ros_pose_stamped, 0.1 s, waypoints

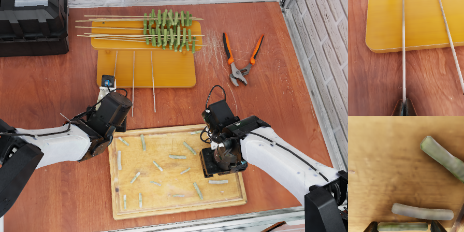R 213 -216 35, -2 0 -100, 16 -99 0, 53. L 398 69 13, 71 -4 -70, -7 -100 -1, 1. Camera -4 -5 872, 40 -11 -91, -5 -99 10
right_pose: {position: {x: 0.2131, y: -0.2157, z: 0.0347}, orientation: {x: 0.997, y: 0.079, z: -0.009, w: 0.001}}
right_gripper: {position: 0.0526}
left_pose: {position: {x: 0.3983, y: 0.0687, z: 0.0135}, orientation: {x: 0.921, y: -0.035, z: 0.388, w: 0.009}}
left_gripper: {position: 0.0009}

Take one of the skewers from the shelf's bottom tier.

right_pose: {position: {x: 0.2132, y: -0.2141, z: 0.0309}, orientation: {x: 0.997, y: 0.081, z: -0.008, w: 0.001}}
right_gripper: {position: 0.0465}
left_pose: {position: {x: 0.3957, y: 0.0684, z: 0.0109}, orientation: {x: 0.926, y: -0.037, z: 0.376, w: 0.011}}
left_gripper: {position: 0.0000}
